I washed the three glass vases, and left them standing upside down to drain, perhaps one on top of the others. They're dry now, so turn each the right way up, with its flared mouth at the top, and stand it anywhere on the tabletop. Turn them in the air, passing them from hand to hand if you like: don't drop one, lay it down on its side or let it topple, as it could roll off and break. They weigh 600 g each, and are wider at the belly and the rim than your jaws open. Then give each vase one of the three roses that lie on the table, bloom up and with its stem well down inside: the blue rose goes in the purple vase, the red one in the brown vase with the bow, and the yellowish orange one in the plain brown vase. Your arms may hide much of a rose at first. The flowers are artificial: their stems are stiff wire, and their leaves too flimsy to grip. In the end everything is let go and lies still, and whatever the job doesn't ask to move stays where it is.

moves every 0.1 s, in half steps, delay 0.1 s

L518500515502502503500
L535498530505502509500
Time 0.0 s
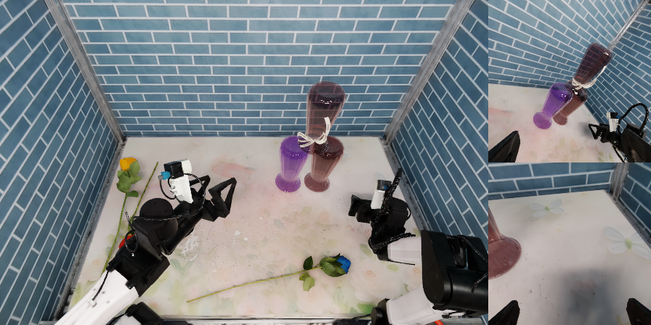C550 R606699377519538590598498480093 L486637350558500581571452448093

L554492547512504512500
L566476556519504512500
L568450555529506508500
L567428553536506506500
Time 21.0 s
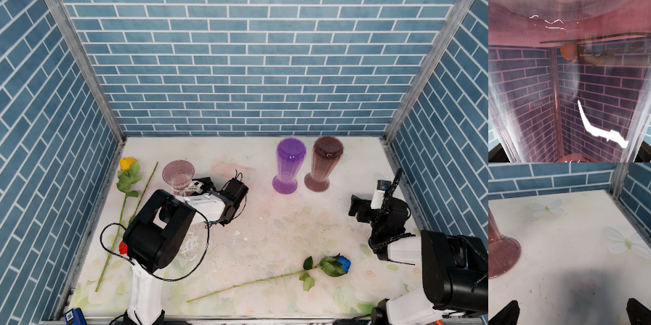C550 R606699377519538590598498480093 L449695381420521556442491419092

R498500508491504520500 L509480492503504501500
R497498511489506528500 L513478487
R496498509486508534500 L523474479501510497500
R495498508484510540500 L527468475501512497500
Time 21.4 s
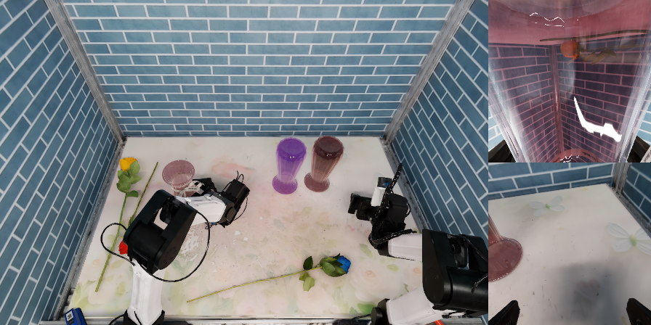C550 R606700379517544588597505478093 L451695380421520557440490421092

R494498506482512544500 L535464465501514495500
R492498507480512545500 L541466459499518494500
R490500503479512546500 L546472444496522493500
R489500502479512546500 L546476430493524492500
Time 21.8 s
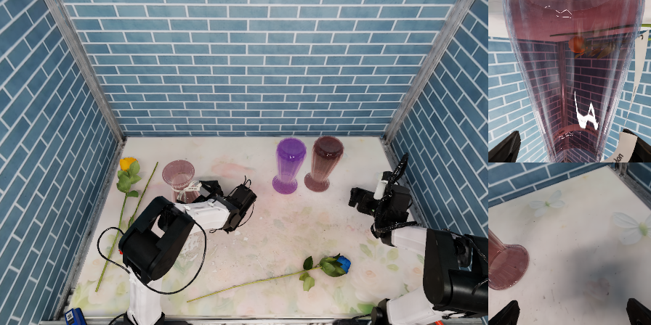C550 R606699382513552584594519473093 L457691376426520564434492425092

R491504496482510536500 L532482448493518492500
R490508495481510535500 L524470451498514480500
R491508496480510536500 L515462451500512469500
R493504500484510531500 L508462455500508469500
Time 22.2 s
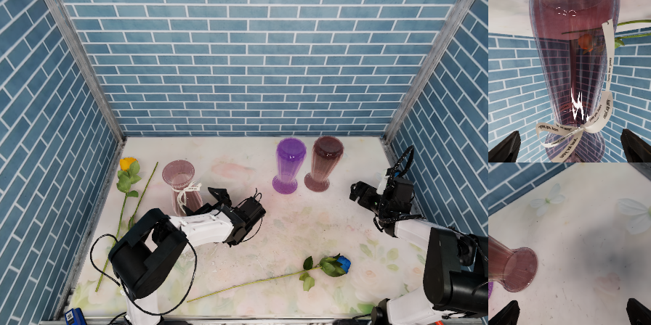C550 R606698383507561579588534466093 L464685367434522571426495433092

R494506501482510532500 L506460464503506466460
R492512495481508530500 L501468471501502467460
R492514495481508530500 L498470478500500465479
R492510495484506524500 L501472483500500469500
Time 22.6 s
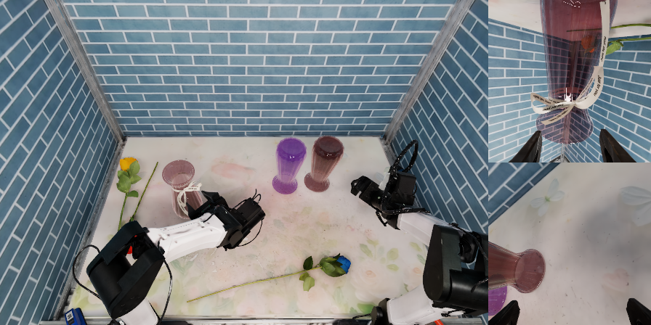C550 R606697385503565576582542461093 L464678362438528574425508434053

R492510495486506523500 L504472488502500468500
R493510497486504520500 L506472491503498470500
R496508498488504519500 L505474492502498473500
R496508498487504517500 L505472492502498473500
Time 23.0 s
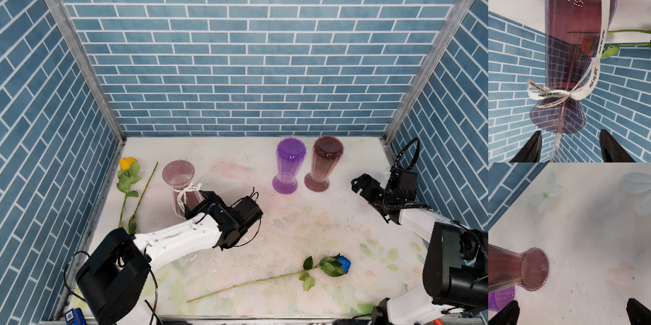C550 R605698385499569573577547457093 L463675361440532573427516433053

R493506497489504516500 L503474493502500473500
R493506497489504516500 L502474492502500473500
R495506496489504516500 L503474493503498475500
R496508498491504512500 L505480497501500478500
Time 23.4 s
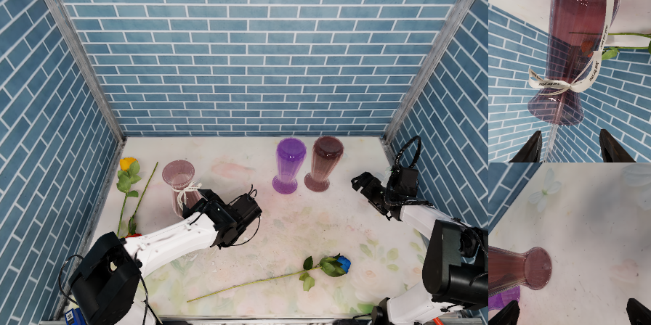C550 R605698385496571571574549455093 L463672360442534573429522433053

R498508497492502510500 L506484499500500481500
R497508495494502509500 L506490499498500485500
R498506497495502508500 L506488499499502487500
R499504498496502505500 L506488499499502487500
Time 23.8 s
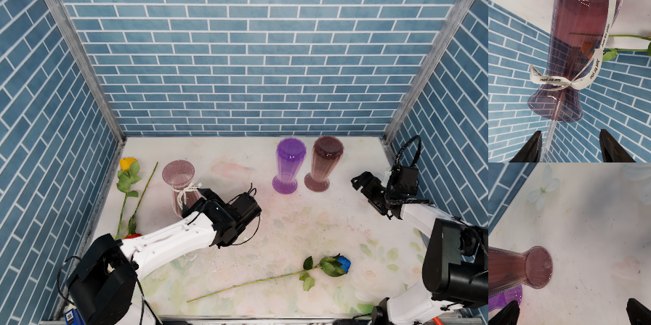C550 R605698385495572570573551453093 L463672360442536573430524433053

R501504497 L506490499499502487500
L506490499500502488500
L504494500500500493500
hold
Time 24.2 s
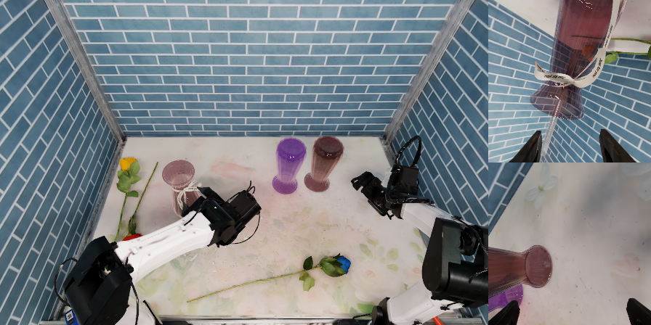C550 R605699385494573568571551452093 L464670360445538574431527433053

hold
hold
hold
R498496504496502512500 L490484499503494486500
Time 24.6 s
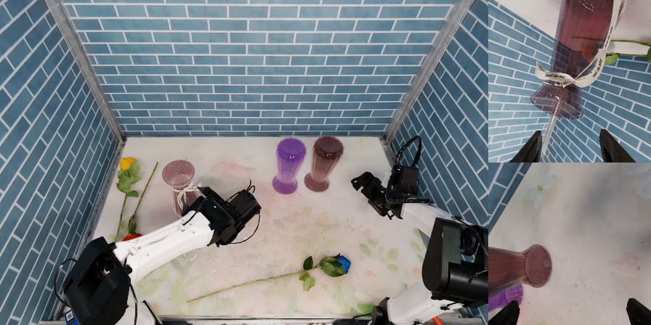C550 R605699385494573568571551452093 L464670360445539574431528433053

R495494508488506523500 L482466497508490471500
R493492511483510534500 L468456498510484459500
R488496507479510538500 L458454500513478452500
R484502500475510541500 L453466503510476452500
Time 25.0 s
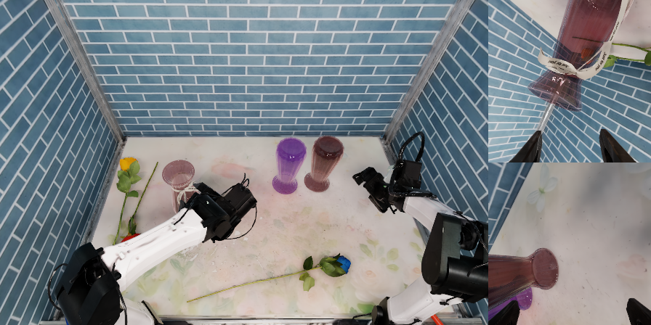C550 R606697388488575566563557447093 L460664360447544572442542431053

R482504497474510542500 L454480505506476452500
R481504495474510542500 L452488506504474453500
R480502494475510543500 L454490505503474451500
R480502494473510544500 L455492506505472450500
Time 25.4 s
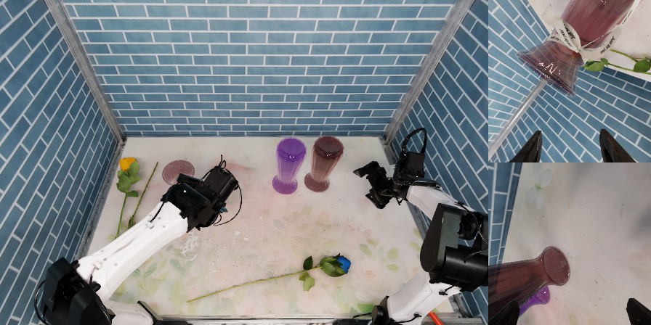C550 R605697390477578559548561438093 L451660361448554566464556425053

R478502495473510544500 L455494506505472450500
R476502496473510544500 L454498509505472450500
R475502494473510544500 L457500510505472450500
R475500494473510544500 L458502511506472452500
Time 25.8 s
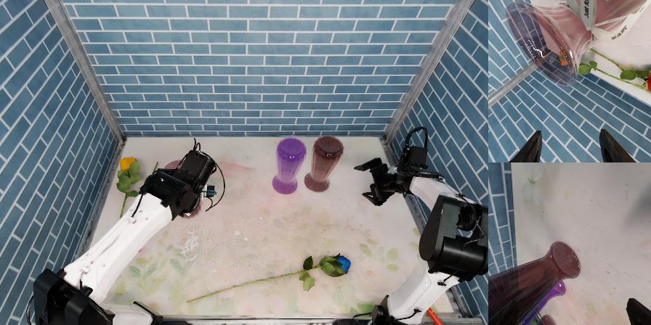C550 R604697392465578552532562429093 L441659362450565558491562422053

R478500495473510544500 L461502512506472452500
R476498496471510545500 L462506514506472452500
R476498496471510545500 L463510516506472452500
R475498494471510545500 L464518517503470451500
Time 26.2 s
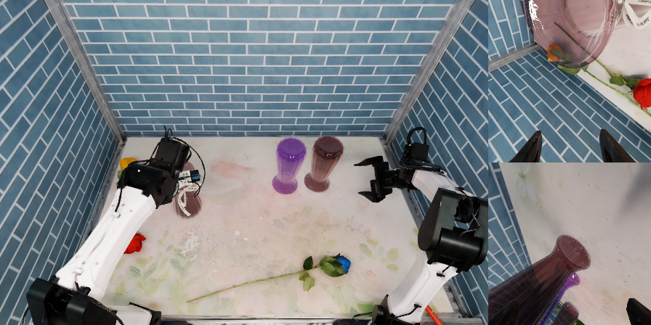C550 R602697393453575547516559421093 L432659363456574551519563425053

R475496494471510545500 L466524521503470451500
R475496494470510546500 L467530522503470451500
R476494496470508546500 L470532523504470453500
R474494495470508546500 L470534523504470453500
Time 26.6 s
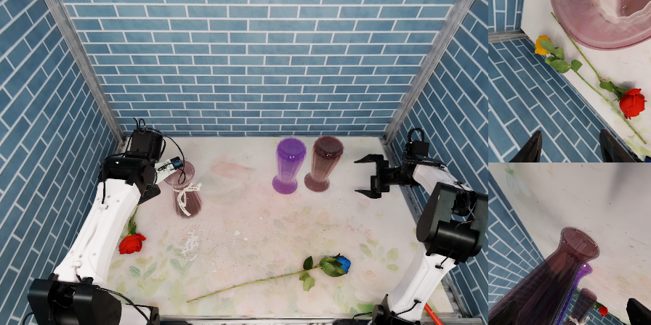C550 R601697395442570542500551414093 L423663364464582544546557432053

R474494495470508546500 L470536528504470453500
R473492493470508546500 L468542529504470453500
R472490496468508547500 L468544529504470453500
R472490496468508547500 L472550531504470453500
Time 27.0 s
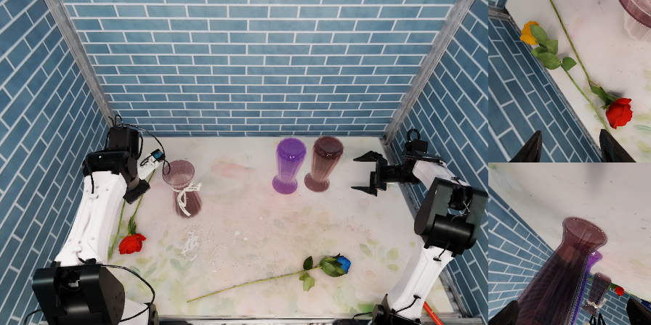C550 R598696397432563537487540409093 L415669365474589537569544443053

R473490498468508547500 L474552534507468454500
R470488497466508548500 L476558538508468455500
R471488499466506548500 L475562541508468455500
R470486497468506547500 L477564540507470458500
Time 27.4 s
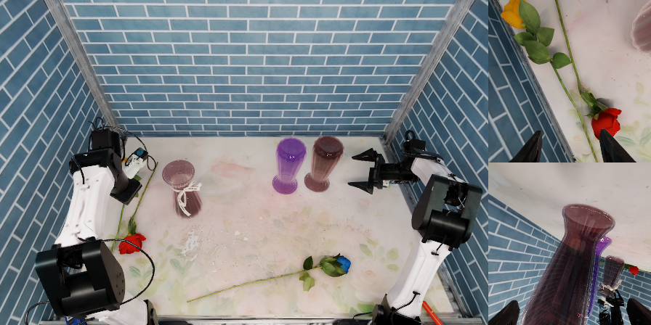C550 R596696399424555535478528407093 L410677366485593532585529456053

R470488497470504544500 L481564535507472461500
R473488493474502539500 L487556533508478467500
R477490493480500529500 L497540525507486477500
R479492492481500526500 L499538522506490480500
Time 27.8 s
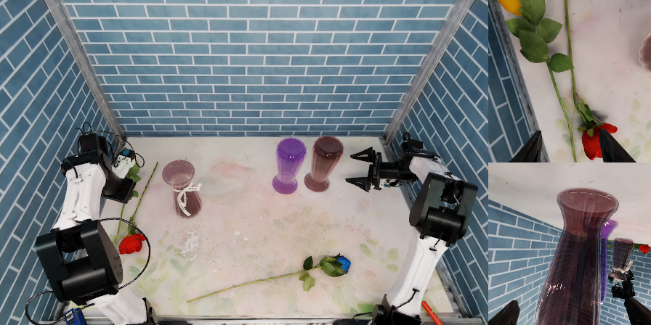C550 R594695400416544532471514405093 L405685369496595532595514472053

R478492490482500525500 L499540517505492481500
R479494492484500524500 L497544514503492482500
R480496491483500522500 L496544512501492483500
R479498492485498521500 L498542513500494484500
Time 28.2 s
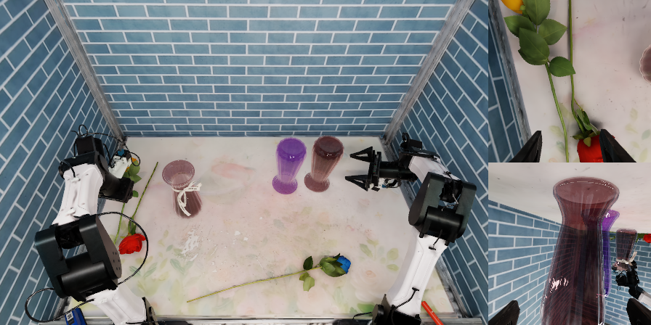C550 R593694400414540532469508405093 L404688370500595533597508477053

R480498494486498520500 L498538513501494486500
R479498492485498518500 L498538513501494486500
R478496490485498518500 L498532513503496486500
R479496489489498516500 L500528512503498489500
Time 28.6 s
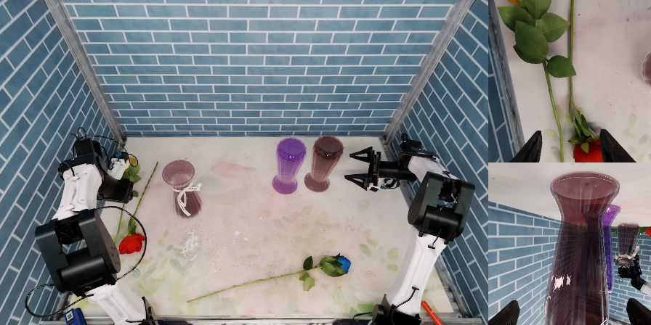C550 R593694401413538531468504405093 L403691371503595532598503481053

R479498489489496513500 L502524508502500492500
R479500489491496512500 L504520507503502493500
R481502488491496512500 L504520507503502493500
R482502490492496510500 L504520507501502495500
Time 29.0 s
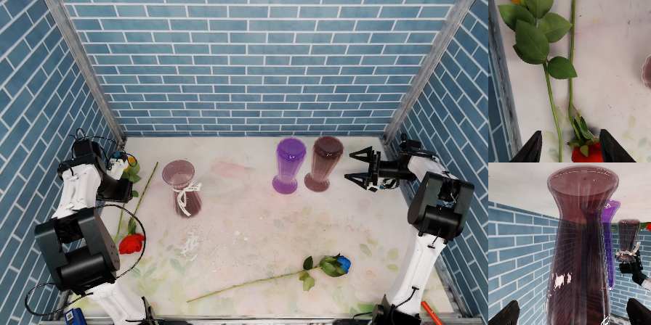C550 R592693401412536530468502405093 L403692371504595532598502482053

R488502491494498506500 L503520505
R494502494 L502518503
L503514501
L501506502
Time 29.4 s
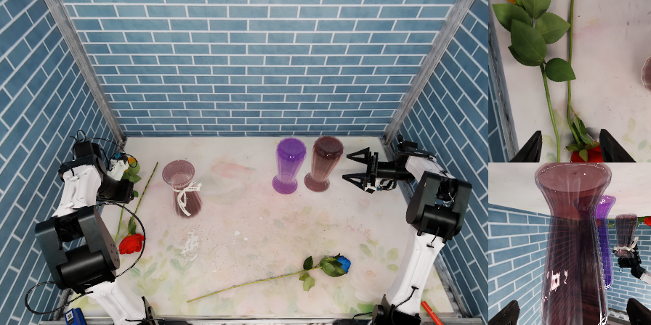C550 R590693400410533528469498405093 L403694372506594532598500482053

hold
hold
hold
hold
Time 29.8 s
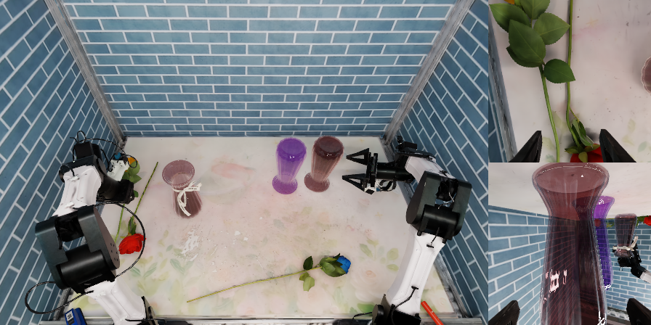C550 R590694400410533528469497405093 L403694372507594533598499482053

hold
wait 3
R487508510501496502500 L499522503500500504475
R473518521501494502500 L498544508501500509475
R458524530502490503500 L498572513501498518487
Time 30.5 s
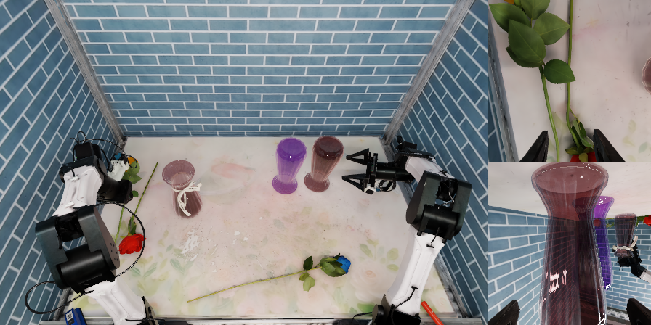C550 R589694400410533527470497405093 L404697372507594533598499482028

R452530536503488505500 L493582519503496528500
R463526532503490505500 L491564524506496529500
R465520528503490505500 L484560531508494525500
R463514524503490505500 L477558535512492523500
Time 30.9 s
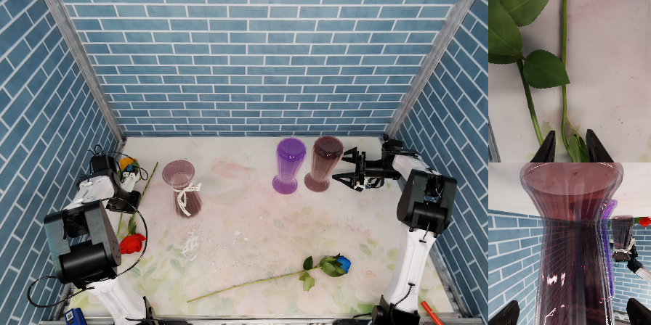C550 R582698404408532522476498403093 L405710372499595531598507480028

R457508521503490505500 L478558530510492517500
R454508516499490505500 L483554522507494512500
R460506515499492505500 L485536525508496509500
R470506516500492504500 L487526524508496509500
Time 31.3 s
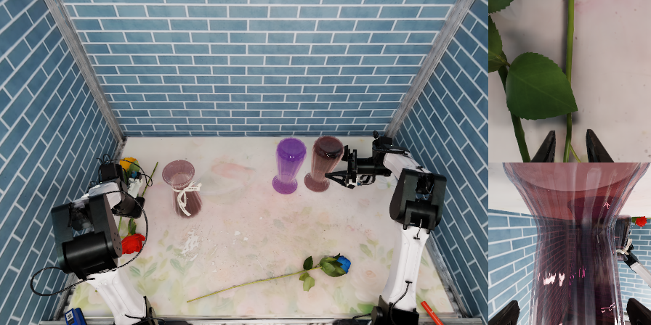C550 R574698407406530517482498402093 L403721374495595532598511482028

R481508511500496504500 L488520519507496508500
R491508508 L491518512504496507500
R496508505 L494510509504496507500
R498508504 L495510503501496506500
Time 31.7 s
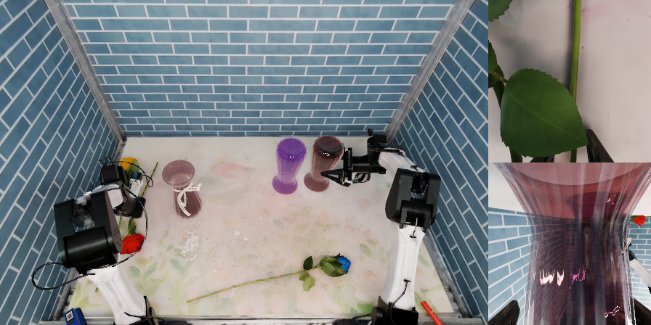C550 R573698408406530516483498401093 L402722377494593535597513482028

R497508502 L495510499499496505500
R497508502 L497512495498496504500
R497508502 L497512495496496505500
R497508502 L497512495496496505500
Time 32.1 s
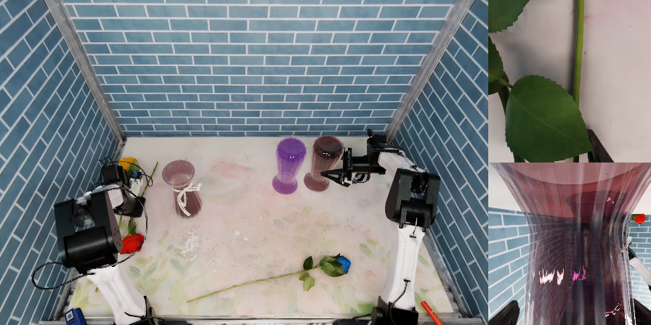C550 R572698408405529516483498401093 L402722377493593536597514482028

R498506501500498500468 L499512494496496505472
R500504500499498498468 L500512493497498502472
R503502501501500497475 L500510493496498500490
R502502499501500497475 L498508492
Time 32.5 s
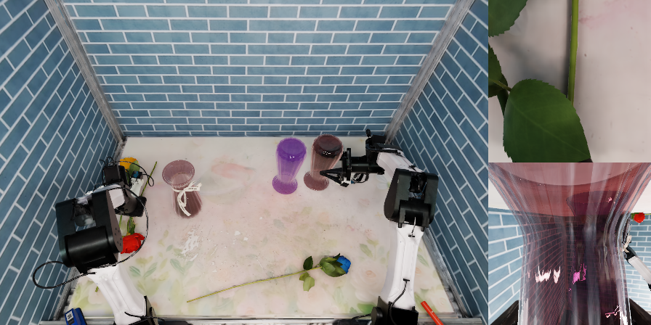C550 R572699408405527515484497401086 L402723378492593536597515483004

R502502499501500497475 L498508492
L498508492
R502482499 L498488492
R502462499 L499470494
R502440499 L500446493497500502497
R502418499 L500424493
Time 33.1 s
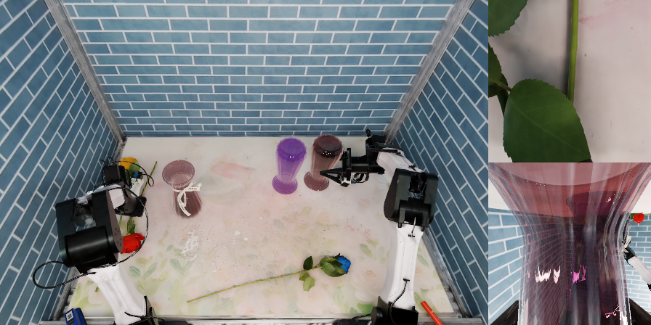C550 R572699408406529514484496401086 L402723378492593536597515483004

R500398500 L501396495497506511497
R498380501508500505490 L506374494500512516497
R501356509521500504490 L513354502503520524497
R505340516533500501490 L514342508506526529497
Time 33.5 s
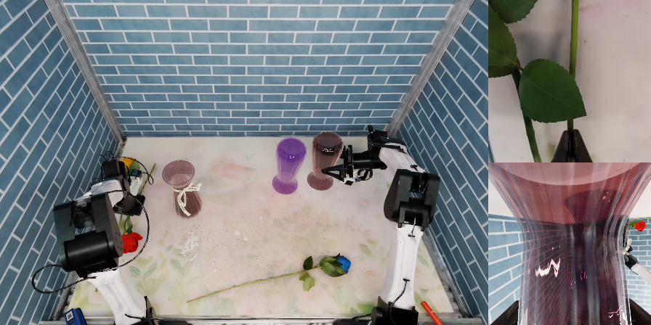C550 R573695408408536514483493402086 L403716374488595529597517482004

R503354512532500502490 L509370511509522523497
R497352514540498497490 L508374505508522525497
R490352515546498491490 L510376497506524529497
R488360512544498492490 L507388500507522526497
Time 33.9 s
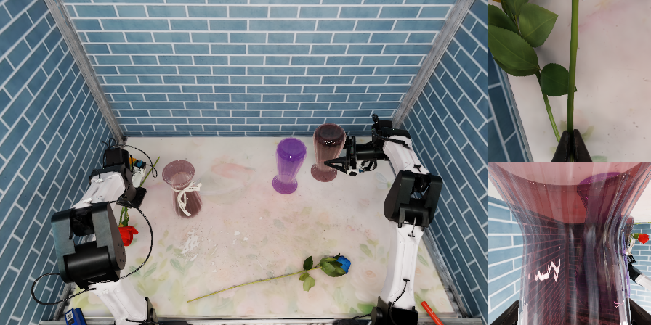C550 R575688411410540517482501402086 L405703374481594529592527472004

R479352515552496490490 L510372505510526529497
R479360508546496495490 L502394508512518521497
R483358506544496499490 L500412507511514514497
R488356500542496503490 L499428510512510509497
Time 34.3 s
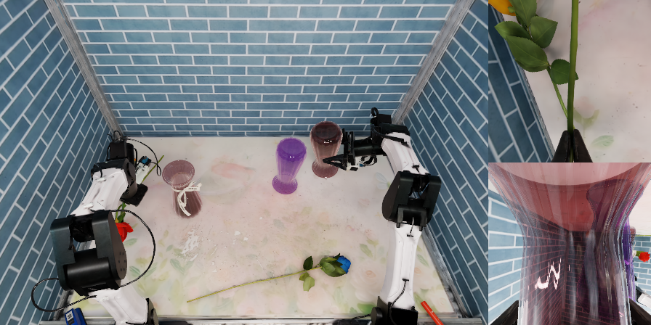C550 R574687414414547519483508402086 L406695373474592529586535464004

R492356498539496507490 L500436512513508506497
R492356498537496508490 L501436513516506504497
R492356498538496509490 L501434518516506504497
R484344505548494499490 L507412512515514514497
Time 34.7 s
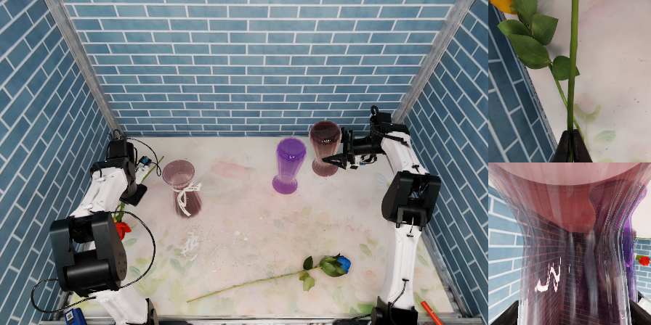C550 R574684415415548521483513402086 L406692373473592530585537462004

R485366502542494500490 L507430508510512513497
R484400500532494502490 L507460500503510510497
R486444492516496504490 L500492496
R489472493508496505490 L497508495
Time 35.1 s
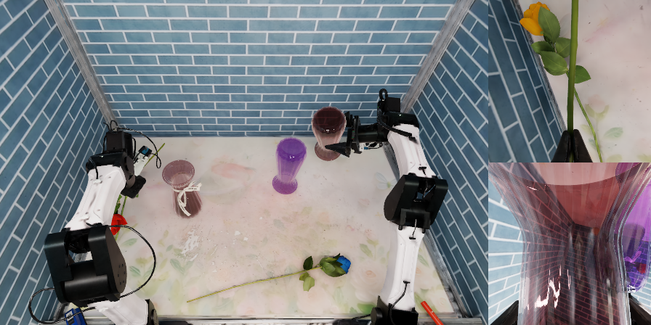C550 R573670417416546527485528405086 L407682374470588536580544460004

R491478494508496505490 L498508497
R491472494508496505490 L497506499
R491474494508496505490 L497506499
R492474495506496506490 L500506500
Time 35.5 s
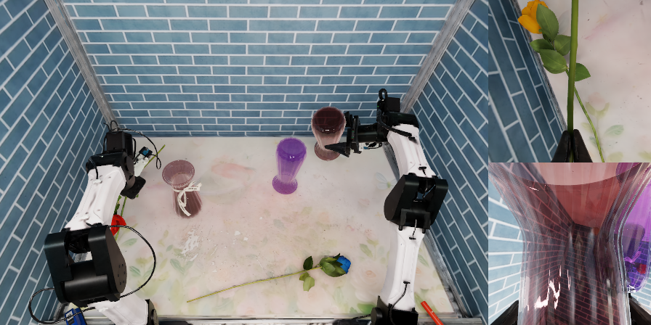C550 R573670417415546527485528405086 L407682374470588536580544459004

R494478494505496504490 L500506500
R495484496 L500506500
R499490498 L500506500
R500494500 L500506500
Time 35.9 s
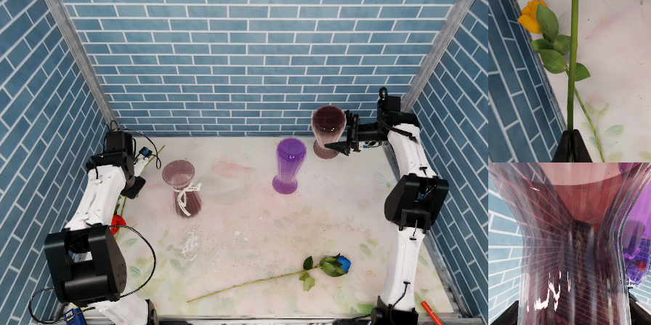C550 R572668416414544527486530406086 L407682374470588536580544459004

R500496500 L500506500
L500506500
R500508500 L500506500
R500510500 L500506500
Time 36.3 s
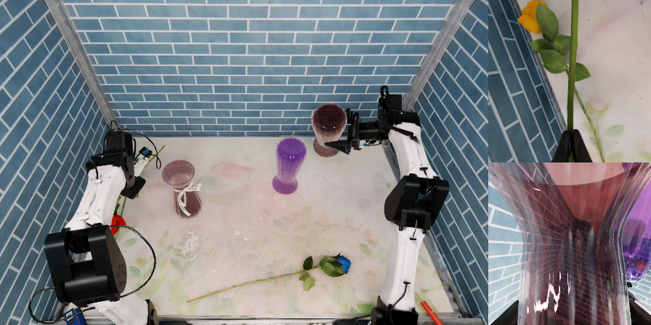C550 R572666416414543527486531406086 L407682374470588536580544459004

R501508502 L500506500
R501508502 L500504500
R501508502
R501508502
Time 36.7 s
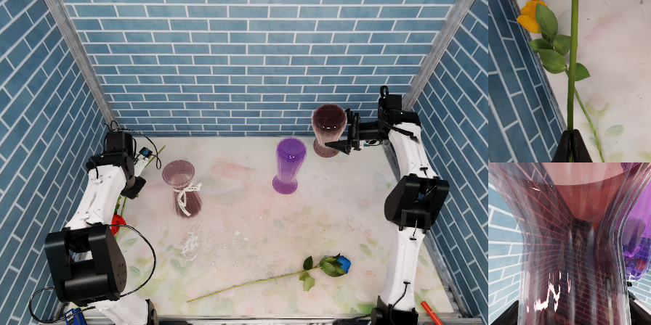C550 R571666416414543527486531406086 L407682374470588536580544459004

R501508502
R491494512513502490490 L507474496499508510497
R483478522525502480490 L511446491497514523497
R472468531536504471490 L518420487497522530497
R470458535544506461490 L518394484498524536497
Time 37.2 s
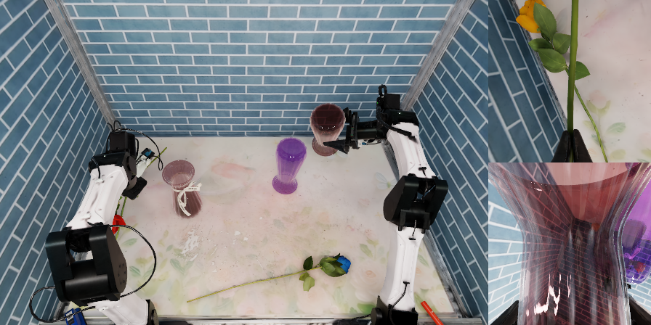C550 R569666417415544528488534407086 L408682374467588534576546455004

R470446539551508457490 L515374482502526538497
R475440543556510454490 L510370478503524540497
R477438547559512455490 L510378473499524540497
R478442548561514454490 L510384470497524542497
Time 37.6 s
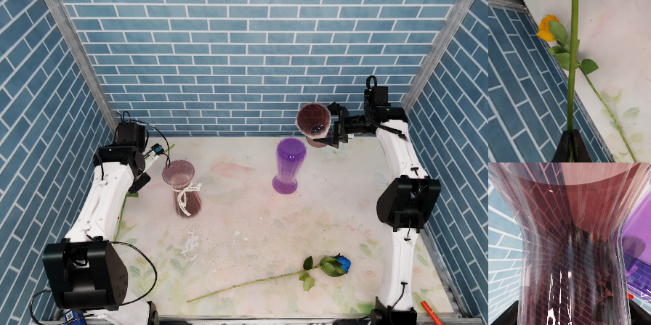C550 R560661421422552534498553415086 L413665373456580540557559443004

R474444551561514454490 L512386469495524543497
R472446554563514453490 L511386468497524542497
R471450557563516453490 L510384466497524542497
R472448559565518453490 L509384464497522542497
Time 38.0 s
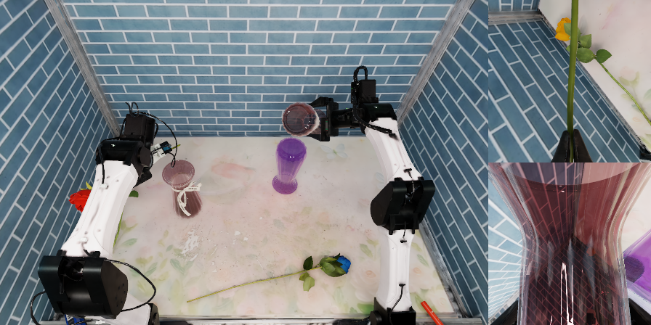C550 R551658424430557543511568427086 L416652371448573545537566435004

R473440560568518454490 L510386463497522542497
R475432562571518455490 L510388463497522542497
R475430562572520457490 L509392462495522543497
R476426564575522457490 L509392462495522543497
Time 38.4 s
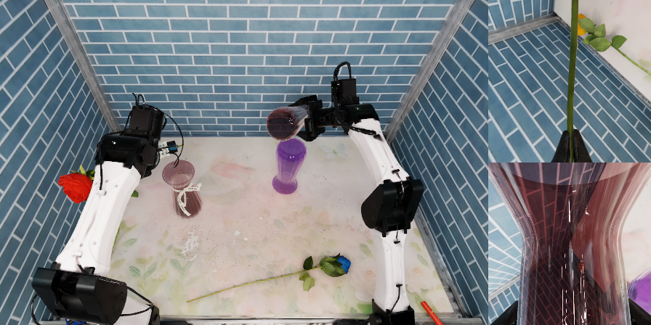C550 R541658427439560552527577442086 L420639369442564551514569429004

R474426565577522458490 L510394459496522544497
R476424564577524458490 L509396457496522544497
R476422564578524460490 L511400456495520543497
R478416565579526461490 L509400457495520543497
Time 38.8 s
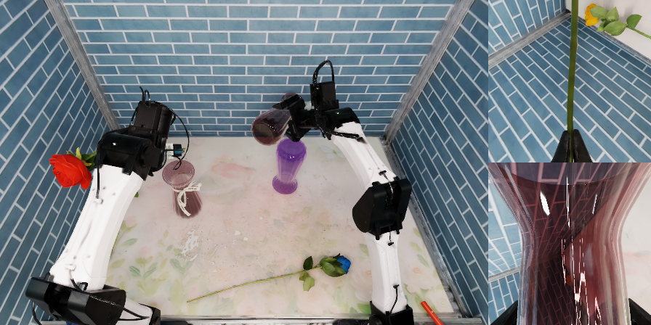C550 R530658429448559562544581461086 L425627366438554557490567427004

R478418565582526465490 L509408457495520543497
R481422565582526465490 L508416455494520544497
R482428562582528465490 L509420453494518544497
R482424562584528465490 L510422454495518543497
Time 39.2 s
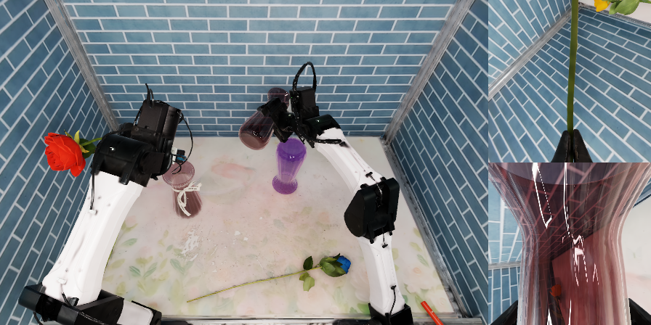C550 R519659430455553572560577480086 L430617363437544564467559427004

R481428561586530469490 L504448460496514535497
R482434560585530470490 L500472465497510530497
R483442557584530473490 L494502475501504521497
R485442556585532474490 L495522484503502512497
